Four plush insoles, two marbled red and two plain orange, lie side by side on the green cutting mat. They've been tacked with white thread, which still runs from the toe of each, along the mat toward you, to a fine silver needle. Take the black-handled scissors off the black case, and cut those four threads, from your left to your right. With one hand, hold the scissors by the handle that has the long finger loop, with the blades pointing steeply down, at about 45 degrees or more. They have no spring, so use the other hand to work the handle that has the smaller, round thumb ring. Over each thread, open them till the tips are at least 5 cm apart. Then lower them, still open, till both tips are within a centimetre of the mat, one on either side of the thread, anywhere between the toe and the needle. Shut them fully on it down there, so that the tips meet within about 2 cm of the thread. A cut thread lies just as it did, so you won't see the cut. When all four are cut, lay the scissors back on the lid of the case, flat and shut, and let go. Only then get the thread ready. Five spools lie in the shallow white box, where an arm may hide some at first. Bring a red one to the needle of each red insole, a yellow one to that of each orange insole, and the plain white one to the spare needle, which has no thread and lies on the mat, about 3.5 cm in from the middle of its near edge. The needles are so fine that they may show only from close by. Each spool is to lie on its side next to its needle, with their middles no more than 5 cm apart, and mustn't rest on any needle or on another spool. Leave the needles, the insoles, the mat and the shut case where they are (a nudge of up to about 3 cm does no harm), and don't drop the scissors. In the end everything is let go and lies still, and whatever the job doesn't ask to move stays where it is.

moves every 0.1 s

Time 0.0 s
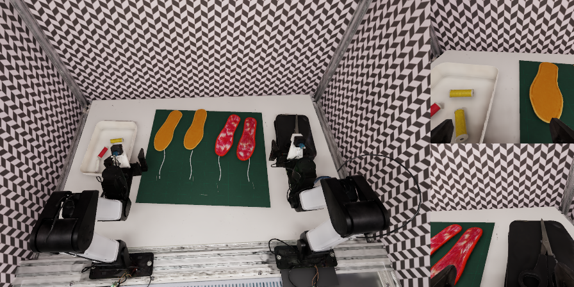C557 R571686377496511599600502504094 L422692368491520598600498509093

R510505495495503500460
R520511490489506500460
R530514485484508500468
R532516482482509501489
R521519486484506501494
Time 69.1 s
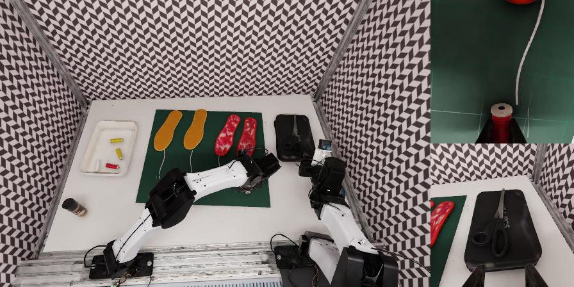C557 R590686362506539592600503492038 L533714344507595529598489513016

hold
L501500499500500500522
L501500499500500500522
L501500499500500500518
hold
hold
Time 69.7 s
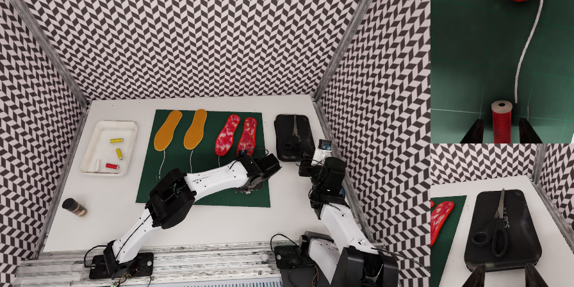C557 R590686362506539592600503492038 L534714343507596529599489513036

hold
L500487501
L500474501
L498460501
L495453502500499500500
L479462502498495501500
L464470504497492501500
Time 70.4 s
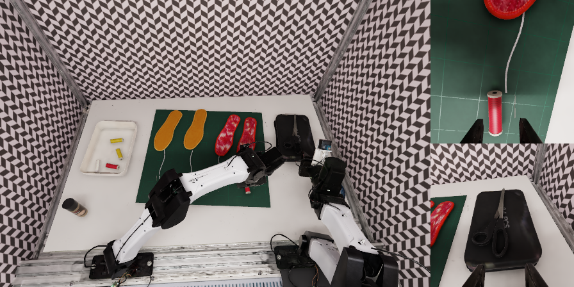C557 R590686362506539592600503492038 L534704344507595529598489513036

L453478505496489501500
L448479509496487499500
L452479511497486497500
L455482509497486496500
L459484507497487495500
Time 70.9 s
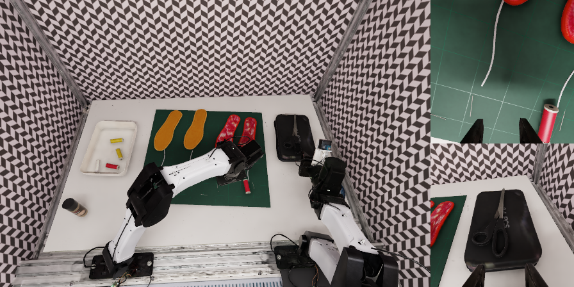C557 R590686362506539592600503492038 L513703346497597524596496529036

L460485507497487494500
L461485508497487494500
L461484508497487494500
L461485507497487494500
L460486506497487494500
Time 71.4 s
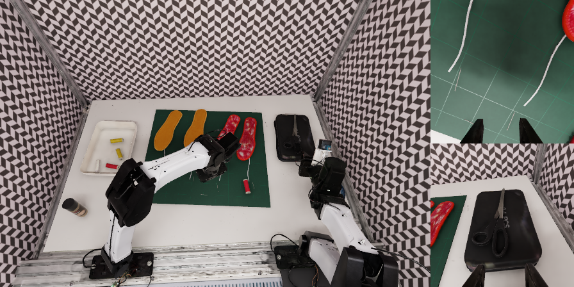C557 R590686362506539592600503492038 L496702349494598519590497544036

L459487506497488494500
L460488506497488495500
L460488506497488495500
L461489505497488495500
L460489504497488495500
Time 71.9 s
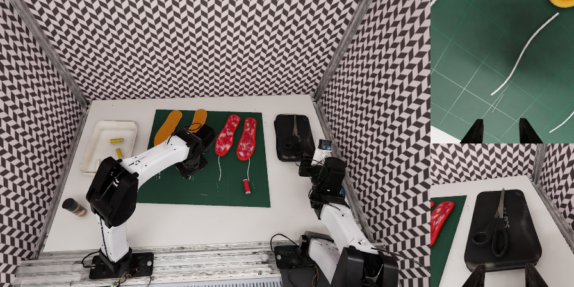C557 R590686362506539592600503492038 L478702352492599514581498558036

L459489504497488495500
L459489504497489496500
L459490503497489496500
L459491502497490497500
L459491501496490497500
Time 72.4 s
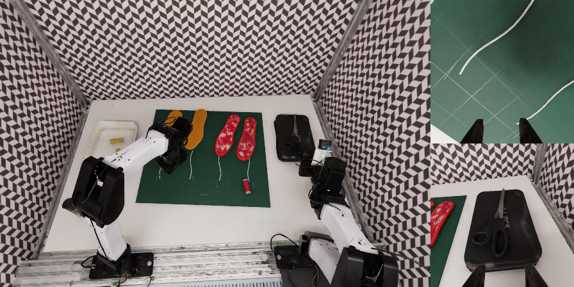C557 R590686362506539592600503492038 L461702356491599510570499572036

L459490500496490497500
L458490500496490497500
L458490498496491497500
L458490498496491497500
L459491498496491497500
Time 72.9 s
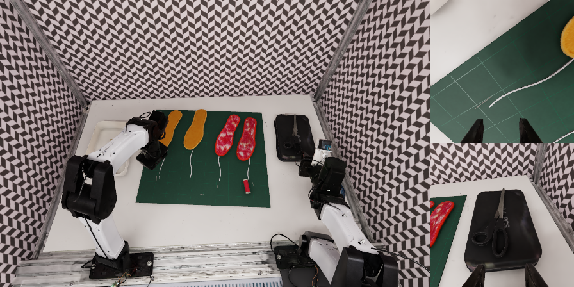C557 R590686362506539592600503492038 L445702359489599505559502581036

L459491498495491497500
L460491499496491497500
L460491501496490497500
L461492504496490497500
L461494504495490497500
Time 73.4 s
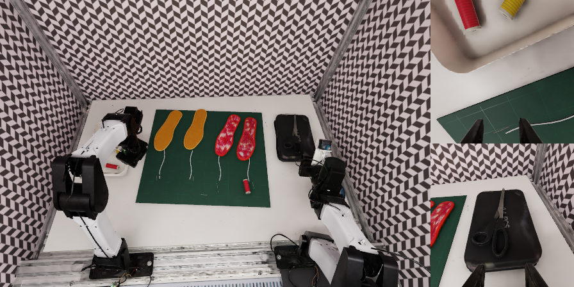C557 R590686362506539592600503492038 L425701360489599500544505590036

L461497503495491497500
L462497502494491497500
L476496500496494497500
L479495500496494496500
L481495498496495497500
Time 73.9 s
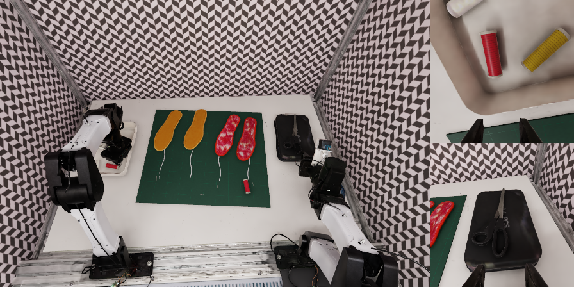C557 R590686362506539592600503492038 L412702362490599494533509594036

L480495500496495497500
L483496498497495497500
L486496497497496497500
L489495497497497497500
L490495499498497497500
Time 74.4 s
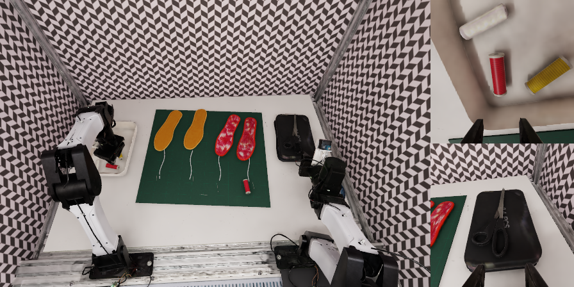C557 R590686362506539592600503492038 L405702364490599492528511595036

L490495498498497497500
L491496497498497497500
L492496497498497497500
L491496498498497497500
L493495497498498497500
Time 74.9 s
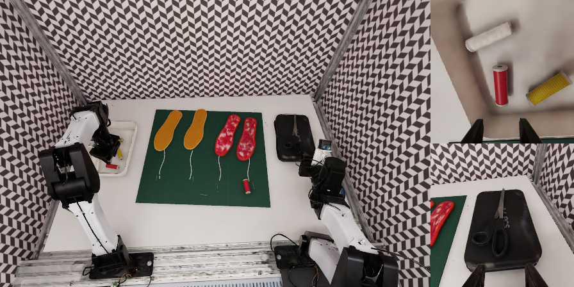C557 R590686362506539592600503492038 L401702364491599491524511596036

L496495497498498497500
L499495496498499497500
L500495496498499497500
L500496496499499497500
L500496497499499497500
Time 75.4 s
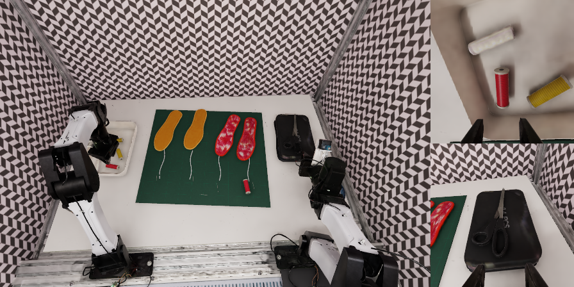C557 R590686362506539592600503492038 L400702364491599489524512596036

L501496497
L501496499
L502498499
hold
hold
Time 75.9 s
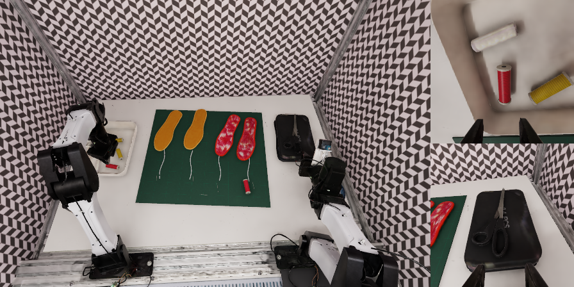C557 R590686362506539592600503492038 L400701363494599489523512596036

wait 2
L495509500
L491517501499499501500
L492525501
L495529500
L498528500
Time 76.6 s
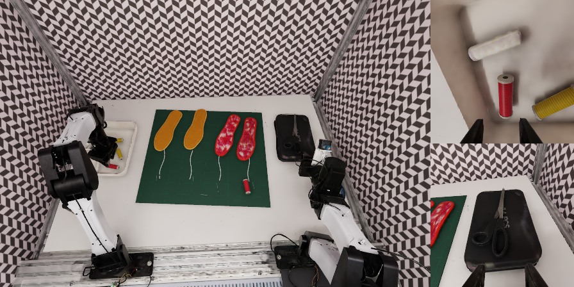C557 R590686362506539592600503492038 L399706363494599487522514596036

L498520502
L498516503
L498515502
L499516500
L499517500
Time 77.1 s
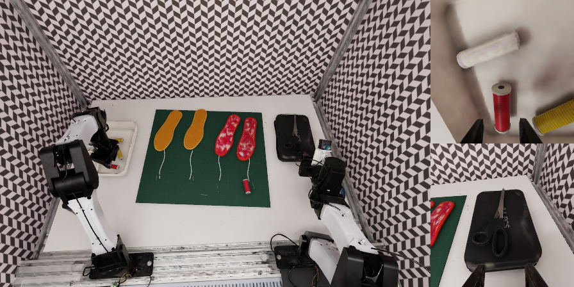C557 R590686362506539592600503492038 L399711363494599488522513597036

L499517500
L499516500
L499513499
L499510499
L499507499
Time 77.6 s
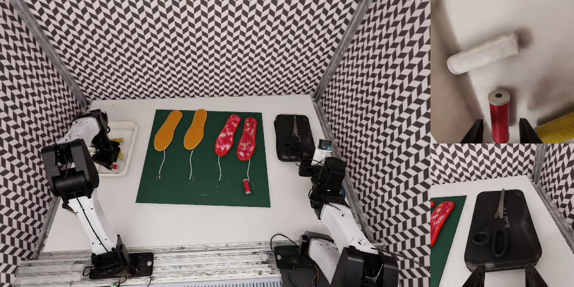C557 R590686362506539592600503492038 L399713363494599488522513597036

L499507499
L499507498
L499507498
L499506498
L499504499
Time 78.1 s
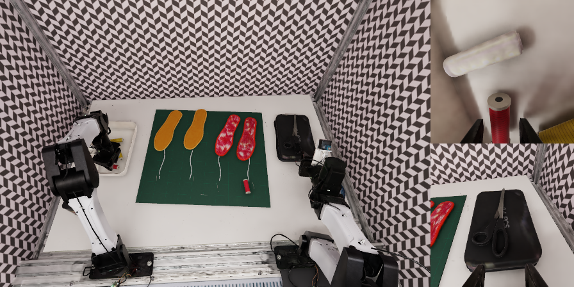C557 R590686362506539592600503492038 L399715363494599488522513597036

hold
hold
hold
hold
hold
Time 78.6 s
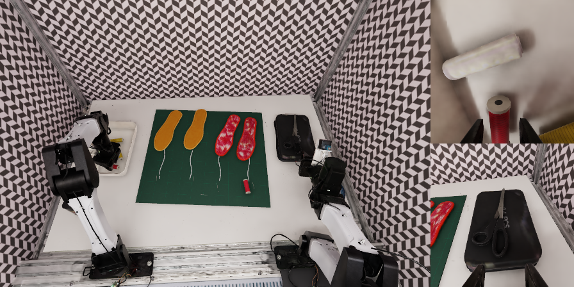C557 R590686362506539592600503492038 L398715363493599488522513597036

hold
hold
L501499500500500500464
L501499500500500500464
L500499500500500500484
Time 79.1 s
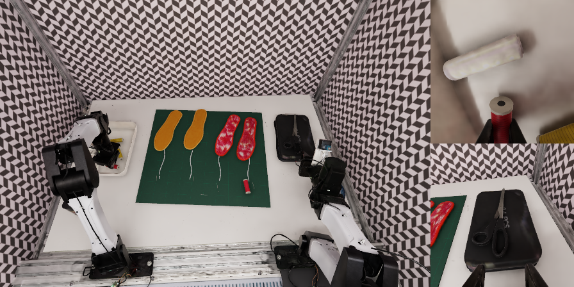C557 R590686362506539592600503492038 L398715363493599488522513597016

L500499500500500500485
L500499500500500500485
L500486500
L500473500
L500459500
L500448502
L508447499502503500490
L517447494502505500490
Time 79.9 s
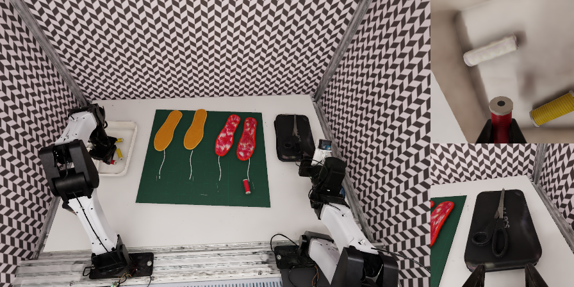C557 R590686362506539592600503492038 L398706364493599487523515596016

L530458490502509499490
L540469490503512499490
L545479490503514499490
L545488487503514498490
L544491490503513498490
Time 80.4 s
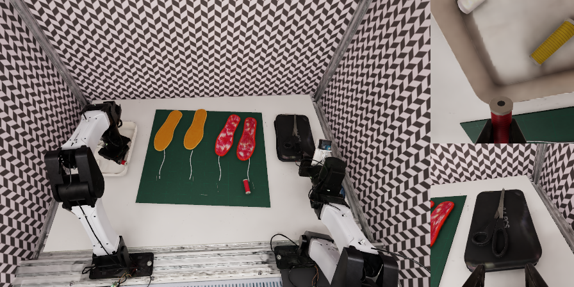C557 R590686362506539592600503492038 L414699359492599486539516591016

L543491493505513497490
L544490496507513497490
L544490496507513496490
L545490496507513496490
L546490497507513495490
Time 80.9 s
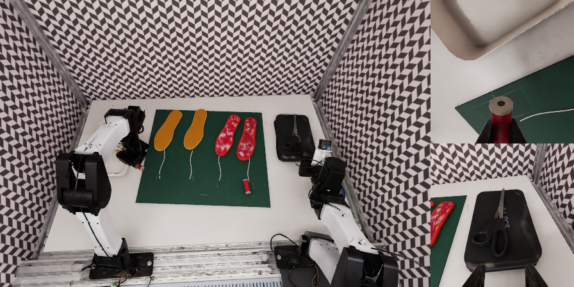C557 R590686362506539592600503492038 L430700356490599489556515582016

L547491495506512495490
L547491495506512495490
L547491495506512495490
L547491494506511494490
L547491494505511494490
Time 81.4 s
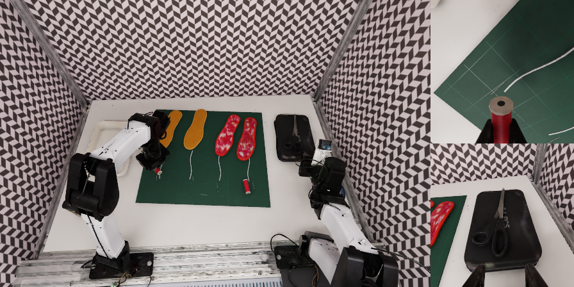C557 R590686362506539592600503492038 L448701353490599493571512569016

L547491493505511494490
L547491494505511494490
L548492494505511494490
L548492495504510494490
L549493496504510493490
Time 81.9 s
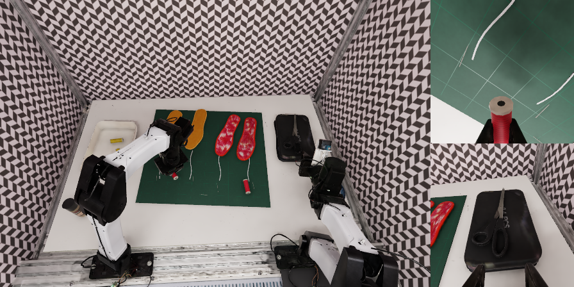C557 R590686362506539592600503492038 L465700349491600497583509555016

L550494498504510493490
L550496497503511494490
L551497496502511494490
L551497496502512494490
L551496495502512494490
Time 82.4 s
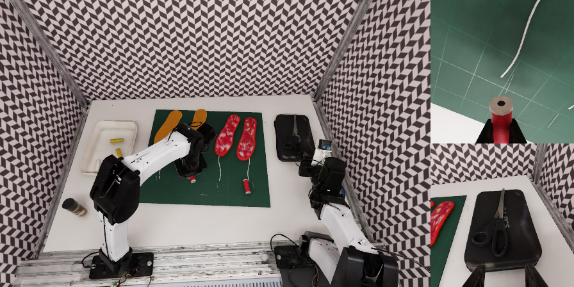C557 R590686362506539592600503492038 L482701346493600500592506540016

L551496495502512494490
L551496494502513494490
L550496493501513494490
L550497492500513495490
L549497491500514495490
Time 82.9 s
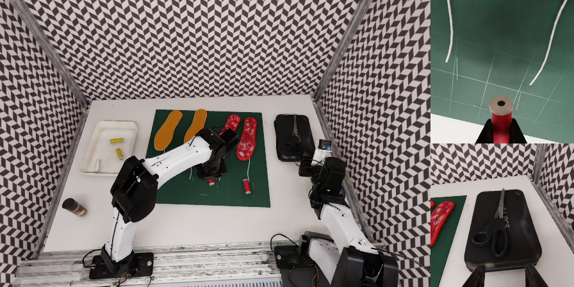C557 R590686362506539592600503492038 L498702344497600504597502525016

L546501490500513496490
L540504489499512496490
L528503492499509497490
L518508495499505497490
L512511498499503497490
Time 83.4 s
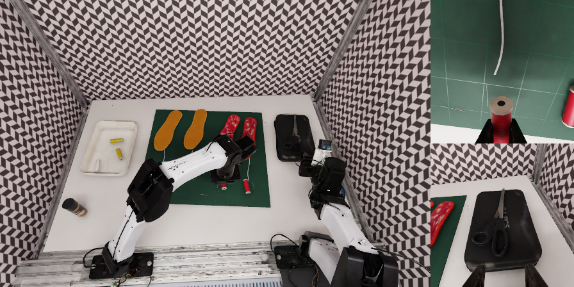C557 R590686362506539592600503492038 L511705341498600505599502512016

L512512499500502496490
L510516498499502497490
L509517498499502497490
L509514498499502497490
L509512498499501497490
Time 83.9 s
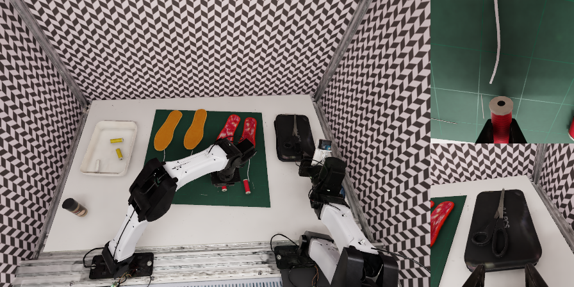C557 R590686362506539592600503492038 L511710342498600505599501511016

L509510498499501497490
L508508498499501497490
L508508497499501497490
L507509497499501497490
L508508497499501497490
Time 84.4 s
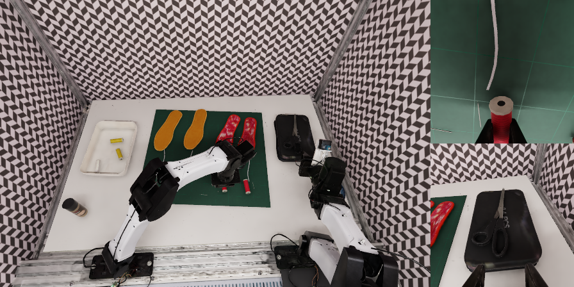C557 R590686362506539592600503492038 L511713342498600505599501511016

L507506497499501497490
L508503498499501497490
L508502497499501497490
L507501497499501497490
L507501497499501497490
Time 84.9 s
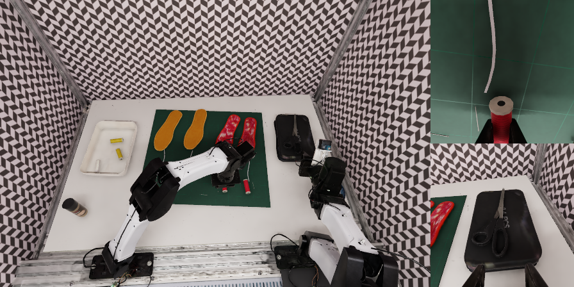C557 R590686362506539592600503492038 L512714342499600505599500510016

L506501497
L504501498
L503501498
hold
hold
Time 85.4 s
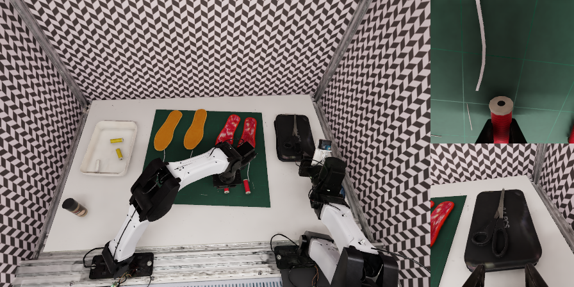C557 R590686362506539592600503492038 L514714341502600504600498510016

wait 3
L499500501500500501522
L499500501500500500522
L499499501500500500518
hold
hold
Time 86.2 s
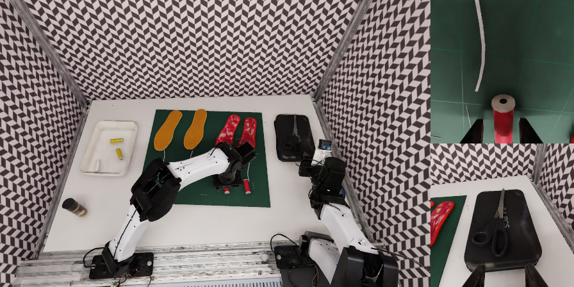C557 R590686362506539592600503492038 L514714341501600504600498509036

hold
L499485501
L499472501
L497459502
L495449504
L480456507501498499500
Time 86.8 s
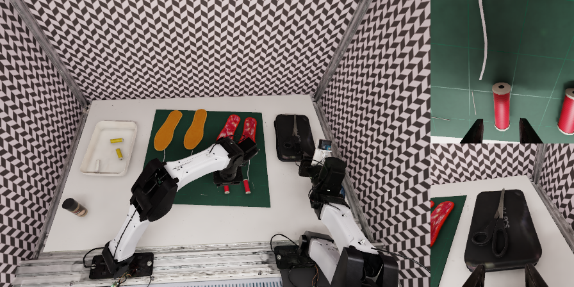C557 R590686362506539592600503492038 L514708341500600503600499509036

L467464510501496500500
L456472514501495499500
L452480516501494499500
L453486516501495499500
L459488517502496498500
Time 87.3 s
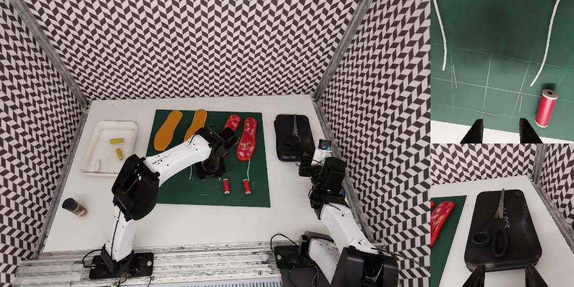C557 R590686362506539592600503492038 L496703346497600501599503516036

L462487518504497497500
L462486519504497496500
L462486520505497496500
L462486520505497496500
L462487519505497496500
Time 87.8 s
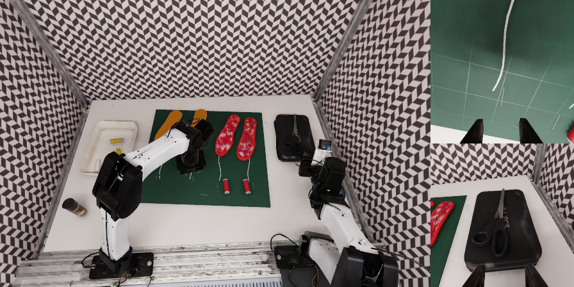C557 R590686362506539592600503492038 L479703351497600501597503523036

L461488519504497497500
L461488519504497497500
L461488519505497497500
L461489518505497497500
L461488518505498497500
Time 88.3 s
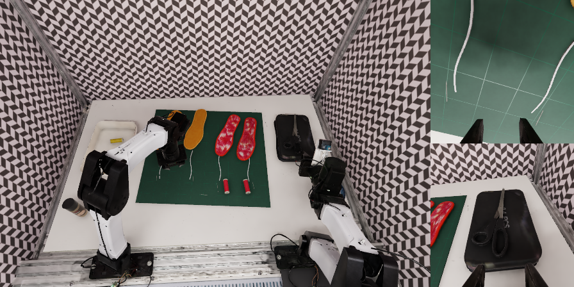C557 R590686362506539592600503492038 L462703357497600500596502529036

L461488519505498497500
L461489519505498498500
L461489518504498498500
L460489518504498498500
L460489518504497498500
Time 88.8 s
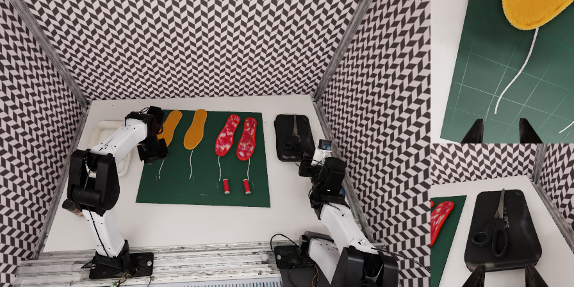C557 R590686362506539592600503492038 L444703363498600501594502535036

L460489519505497499500
L461489521505497499500
L461490523505498499500
L460492523504498499500
L459496521502498499500
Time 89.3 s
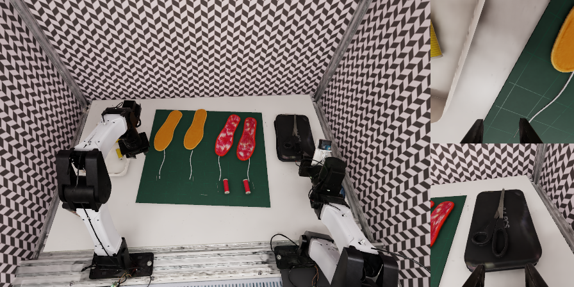C557 R590686362506539592600503492038 L429702368498600504592501540036

L460497519501498499500
L461496518501498499500
L474495513
L476495511502499500500
L478495510501499500500
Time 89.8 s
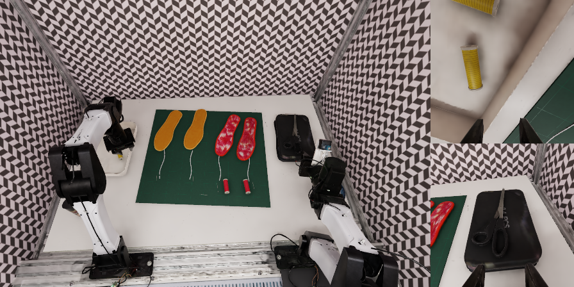C557 R590686362506539592600503492038 L414702373498600504590501544036

L477495512501498499500
L481495511
L483496508
L487496506501499499500
L488495507
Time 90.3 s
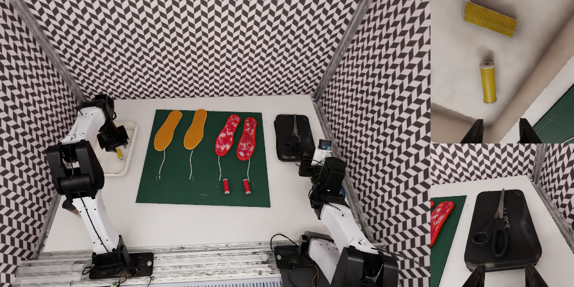C557 R590686362506539592600503492038 L407703376498600503589501546036

L488495507
L488495507502498500500
L489496507
L489496506
L490496506
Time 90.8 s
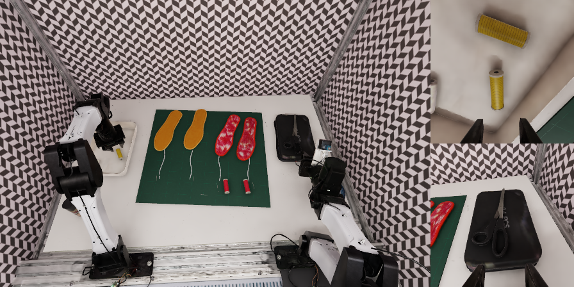C557 R590686362506539592600503492038 L404703377498600503588501547036

L492495505
L494495505
L496495504
L496495504
L497495504
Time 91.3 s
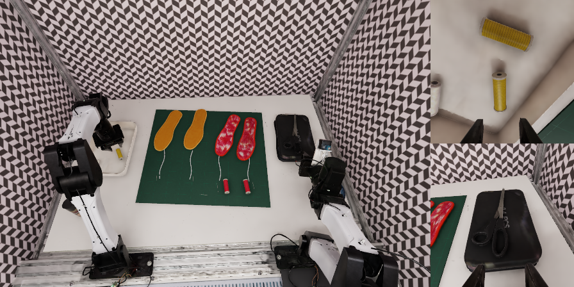C557 R590686362506539592600503492038 L403703377498600504589501546036

L496495504
L497496504
L498498502
hold
hold
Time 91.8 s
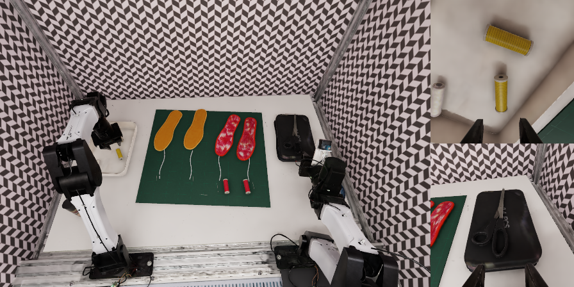C557 R590686362506539592600503492038 L402701378497600505588500547036

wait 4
L499508503500499499500
L498516507500498499500
L498523506
L498524505
L498520504
L499516502
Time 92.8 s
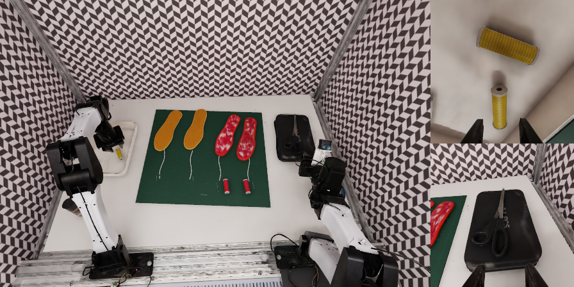C557 R590686362506539592600503492038 L402708379499600503588499547036

L499516501
L499516500
L500516499
L500516498
L500516498
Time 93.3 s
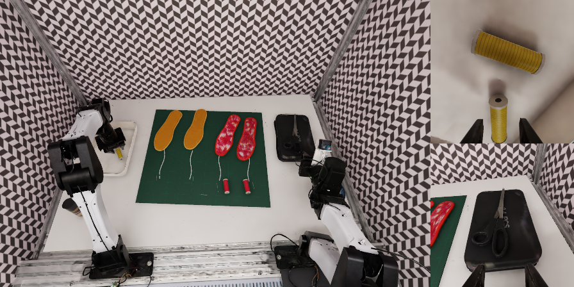C557 R590686362506539592600503492038 L402712380499600504588499547036

L500515498
L500512498
L500510498
L500508498
L500507498
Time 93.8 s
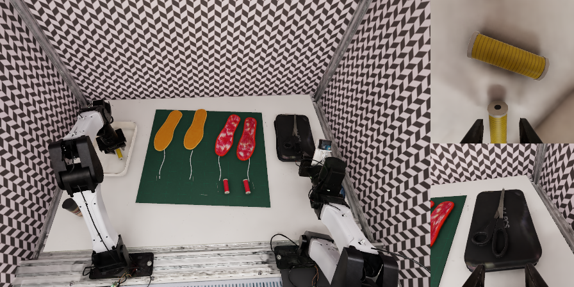C557 R590686362506539592600503492038 L402713380499600505588499547036

L500507497
L500507497
L500506497
L500504498
hold
